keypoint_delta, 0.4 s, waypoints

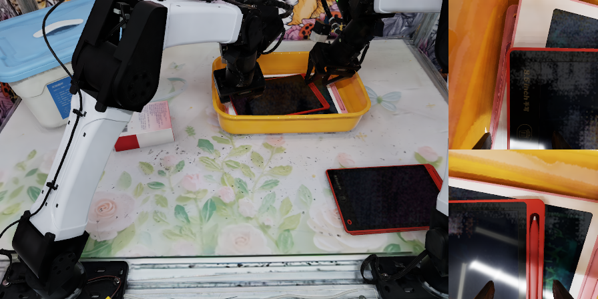R 223 487 661, -33 92 22, 93 27 25, 50. L 27 503 608, -2 95 31, 96 -6 26, 51. Camera 547, -1 75 67, 100 1 0

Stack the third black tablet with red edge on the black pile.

R499521502504502500496500497 L500508500502496506511500509
